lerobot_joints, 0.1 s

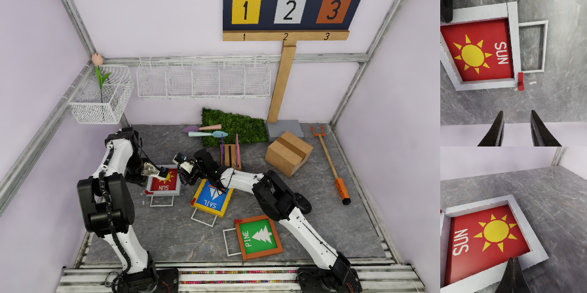R joints 49 151 116 6 -19 -12, 426 240 36, 32 82 -47, 94 -35 2, 0. L joints 6 104 86 -70 0 106, 336 367 115, 1 0 -100, -100 8 -1, 31. Camera -117 64 877, 63 -1 -77, -1 -100 0
{"right_j1.pos": 49.1, "right_j2.pos": 151.5, "right_j3.pos": 116.0, "right_j4.pos": 6.3, "right_j5.pos": -18.6, "right_j6.pos": -12.2, "right_grip.pos": 0, "left_j1.pos": 6.5, "left_j2.pos": 103.6, "left_j3.pos": 85.8, "left_j4.pos": -70.4, "left_j5.pos": 0.4, "left_j6.pos": 105.7, "left_grip.pos": 34}

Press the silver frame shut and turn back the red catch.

{"right_j1.pos": 50.3, "right_j2.pos": 150.9, "right_j3.pos": 114.1, "right_j4.pos": 5.5, "right_j5.pos": -18.4, "right_j6.pos": -12.0, "right_grip.pos": 0, "left_j1.pos": 6.5, "left_j2.pos": 103.6, "left_j3.pos": 85.8, "left_j4.pos": -70.4, "left_j5.pos": 0.4, "left_j6.pos": 105.7, "left_grip.pos": 36}
